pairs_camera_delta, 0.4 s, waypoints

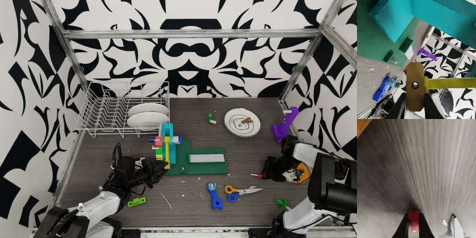R 387 256 917, -28 59 76, -19 75 -64, 12. L -56 196 835, 79 -20 57, -1 -95 -31, 22. Camera 887, 1 -63 -78

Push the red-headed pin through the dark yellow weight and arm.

R: position x=-50 y=-75 z=-32 rotation rx=+20.6 ry=+9.3 rz=-12.4 grip=-12 | L: position x=+0 y=+0 z=+0 grip=-13
